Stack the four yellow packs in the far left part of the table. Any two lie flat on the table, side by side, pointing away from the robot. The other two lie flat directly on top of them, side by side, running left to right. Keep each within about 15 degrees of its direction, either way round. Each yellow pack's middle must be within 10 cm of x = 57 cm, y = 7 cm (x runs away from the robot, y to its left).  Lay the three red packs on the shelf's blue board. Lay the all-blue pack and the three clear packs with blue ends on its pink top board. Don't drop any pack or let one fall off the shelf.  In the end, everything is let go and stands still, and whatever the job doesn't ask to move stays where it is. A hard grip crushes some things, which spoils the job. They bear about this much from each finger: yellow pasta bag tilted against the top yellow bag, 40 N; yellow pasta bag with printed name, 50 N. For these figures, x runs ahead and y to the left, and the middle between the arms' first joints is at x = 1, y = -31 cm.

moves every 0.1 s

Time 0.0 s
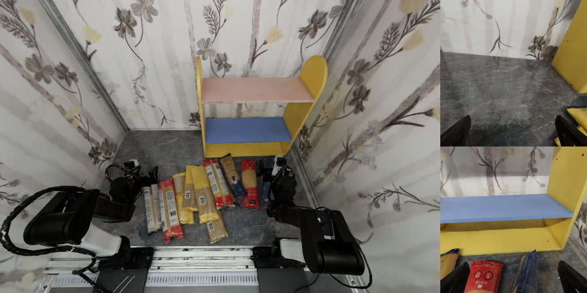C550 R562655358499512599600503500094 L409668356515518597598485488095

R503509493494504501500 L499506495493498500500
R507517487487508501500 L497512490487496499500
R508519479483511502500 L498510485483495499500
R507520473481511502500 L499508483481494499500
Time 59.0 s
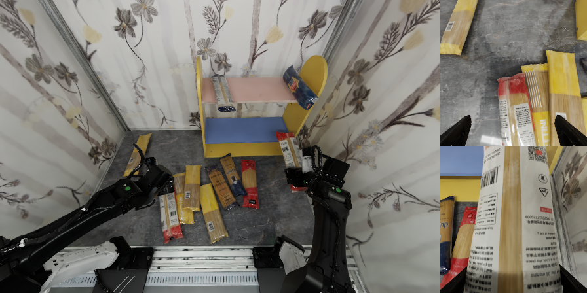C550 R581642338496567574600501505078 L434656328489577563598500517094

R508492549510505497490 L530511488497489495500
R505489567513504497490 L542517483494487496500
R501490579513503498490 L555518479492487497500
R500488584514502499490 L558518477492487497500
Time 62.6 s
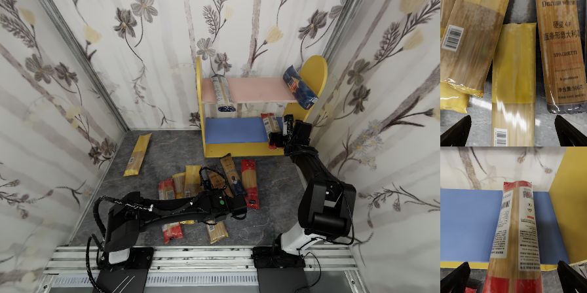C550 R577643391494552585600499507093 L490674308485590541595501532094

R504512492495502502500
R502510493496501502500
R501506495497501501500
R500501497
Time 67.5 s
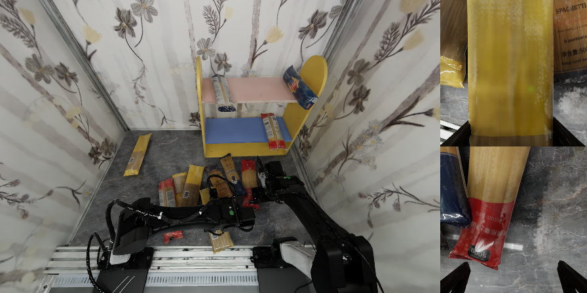C550 R552677322495598521598501518093 L496676297484593533596507527077

L503456506512496496500
L499466505509497497500
L498472505507498497500
L499473504507499497500
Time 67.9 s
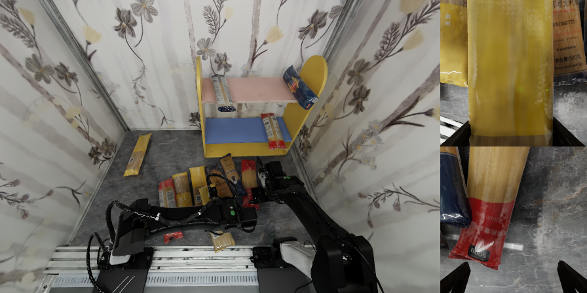C550 R552677322496598521598501517093 L495673298483592536595506530077

L501473504507499496500
L501473504507499496500
L502475503506500496500
L502479502504500496500
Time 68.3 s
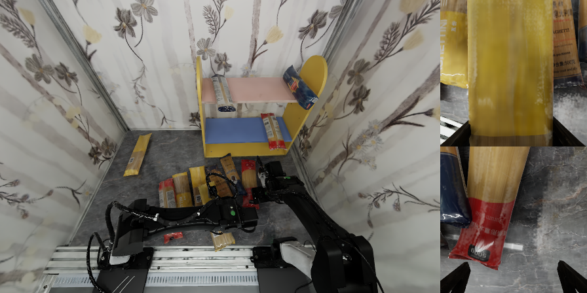C550 R552677322496598521598501517093 L495669299483590540595504531077

L501484501502500496500
L500490501
L501497501
L501502500
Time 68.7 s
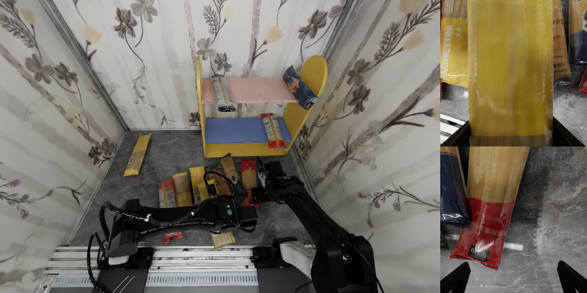C550 R552677322496598521598501517093 L495665299485590541595501531077

L502503500
L502503500
R494503503501503500500 L500503507500501498500
R487506505501506500500 L498503514501502495500
R475511506501506500500 L481501529501508496500
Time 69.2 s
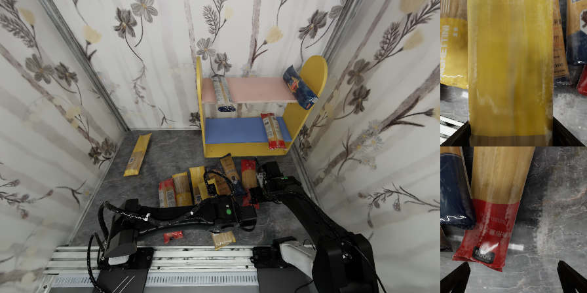C550 R550677322496598521599501517093 L496666299487590542595500530077

R468514507501505501500 L462499543501513499500
R472513506501503501500 L447496552501514501500
R479509506501502501500 L444496554501514500500
R490504507 L449499551501514500500
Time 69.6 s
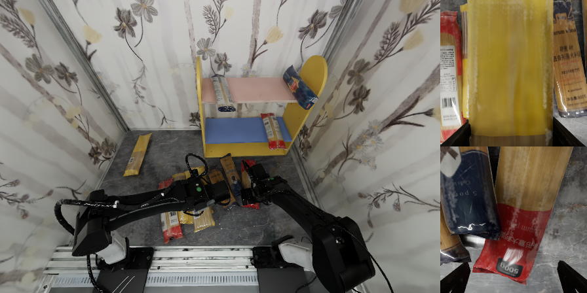C550 R540682322496598520599501517093 L474663316488590542597501524077

R495501506502501500500 L454502548501514500500
R498507507503501500500 L461505548500514498500
R498514507503500500500 L465506547500515497500
R499524505 L467507549500515495500
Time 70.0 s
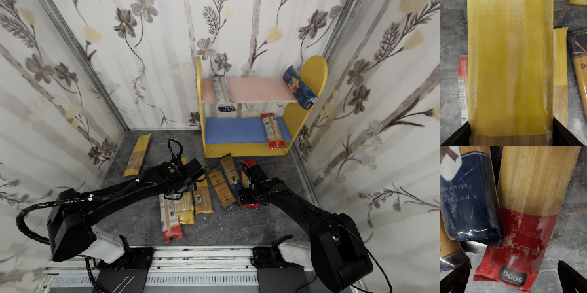C550 R539685323496598521599501517093 L454663330487590541598505520077

R499528504 L469508550501515495500
R503522504502498500500 L470508555502516494500
R507515505502496501500 L471508559503516493500
R516506506503496501500 L469510565504516493500
